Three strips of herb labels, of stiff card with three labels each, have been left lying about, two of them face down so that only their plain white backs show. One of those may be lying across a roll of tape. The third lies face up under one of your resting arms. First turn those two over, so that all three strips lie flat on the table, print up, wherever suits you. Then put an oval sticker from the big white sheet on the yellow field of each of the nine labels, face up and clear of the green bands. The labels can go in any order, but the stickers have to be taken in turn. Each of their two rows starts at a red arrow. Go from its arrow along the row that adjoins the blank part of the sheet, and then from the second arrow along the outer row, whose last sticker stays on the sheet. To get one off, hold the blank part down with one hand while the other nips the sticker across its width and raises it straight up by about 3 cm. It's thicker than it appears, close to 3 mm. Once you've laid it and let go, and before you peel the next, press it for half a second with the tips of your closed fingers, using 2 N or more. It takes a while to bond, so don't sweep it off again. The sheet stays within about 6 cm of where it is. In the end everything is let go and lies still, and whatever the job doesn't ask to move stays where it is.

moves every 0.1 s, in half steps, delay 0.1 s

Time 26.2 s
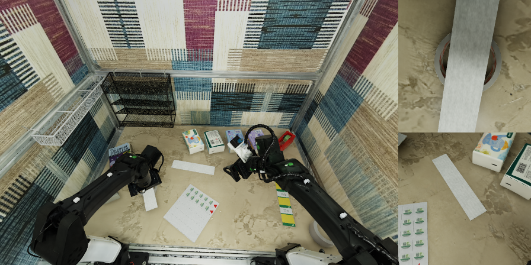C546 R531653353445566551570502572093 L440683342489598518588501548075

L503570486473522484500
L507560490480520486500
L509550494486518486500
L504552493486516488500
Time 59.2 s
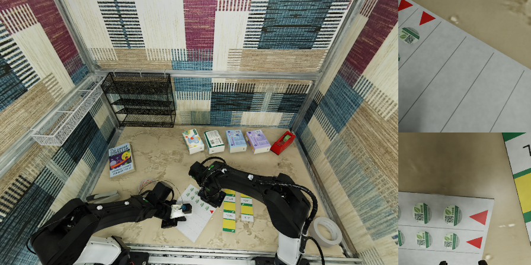C546 R510698329499600498585499447024 L484706316565576496494499400000

R477494494500514500500 L489514497496496507500
R477494494500514500500 L489514497496496507500
R483494497500512500500 L489514497496496507500
R487494498500510500500 L489514497496496507500
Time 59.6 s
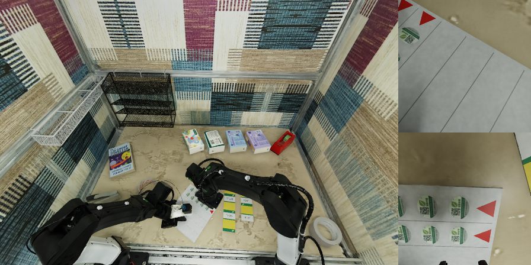C546 R508698328499600498582500443024 L484706316565576496494499400000

R493492501500506500500 L489514497496496507500
R493492501 L489514497496496507500
R493492501 L489514497496496507500
R493492501 L489514497496496507500
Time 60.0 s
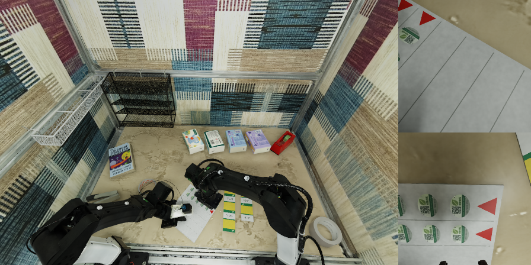C546 R507698328499600498581500442024 L484706316565576496494499400000

R494494500 L489514497496496507500
R497498497 L489514497496496507500
R500500497 L489514497496496507500
L489514497496496507500
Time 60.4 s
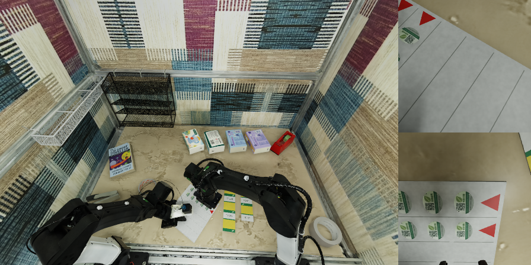C546 R506698328499600498581500441024 L484706316565576496494499400000

L489514497496496507500
L489514497496496507500
R499518501 L489514497496496507500
R497532503 L489514497496496507500
R497544503 L489514497496496507500
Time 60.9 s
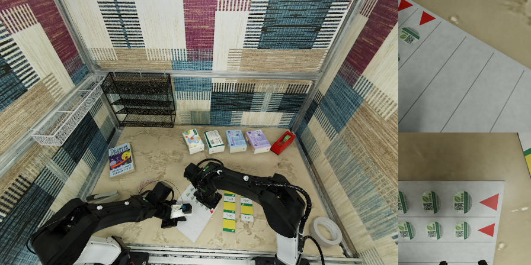C546 R506698328499600498580499441024 L484706316565576496494499400000

R501538501 L489514497496496507500
R504536499 L489514497496496507500
R504532499 L489514497496496507500
R504532499 L489514497496496507500
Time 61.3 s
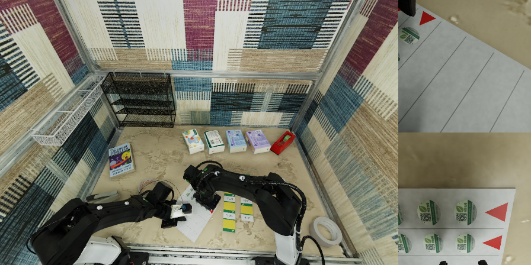C546 R506702329499600498580499441024 L484706316565576496494499400000

R506528497 L489514497496496507500
R506526497 L489514497496496507500
R507526496 L489514497496496507500
R509530494 L489514497496496507500
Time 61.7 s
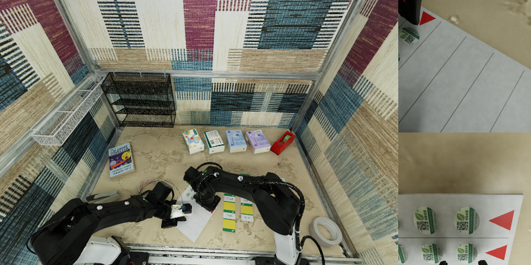C546 R506705329499600498580500441024 L484706316565576496494499400000

R509530494 L489514497496496507500
R507524496 L489514497496496507500
R506518497 L489514497496496507500
R507514496 L489514497496496507500
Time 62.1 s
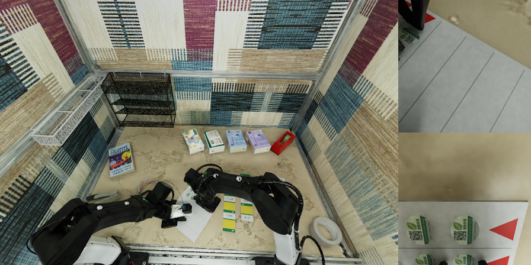C546 R506707329499600498580500441024 L484706316565576496494499400000

R509514494 L489514497496496507500
R509514494 L489514497496496507500
R509512494 L489514497496496507500
R509510494 L489514497496496507500
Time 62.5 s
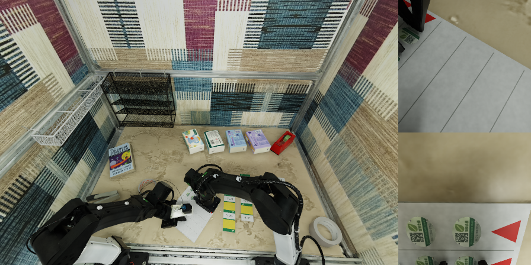C546 R506708329499600498580500441024 L484706316565576496494499400000

R509510494 L489514497496496507500
R504506499499500499485 L489514497496496507500
R500502500499500499485 L489514497496496507500
R500490500499500499492 L489514497496496507500
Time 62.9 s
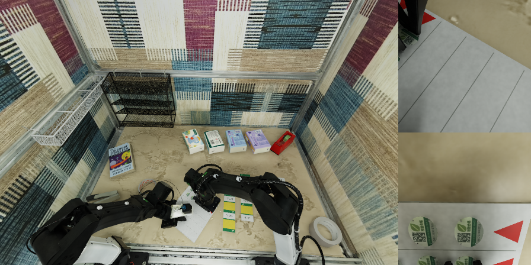C546 R506708329498600499580500441014 L484706316565576496494499400000

R500478500 L489514497496496507500
R499454501 L489512497496498507500
R496430504 L489514497496496507500
R494424506501500501505 L489514497497496508500
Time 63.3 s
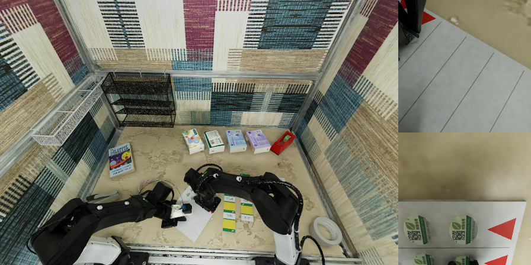C546 R506706328500600497580498441012 L484706316565576495494499400000

R499428501 L489514497497496508500
R530444493501496501500 L489514497497496508500
R557454490501490501500 L489514497496496507500
R578462488503486503500 L489512497496496507500
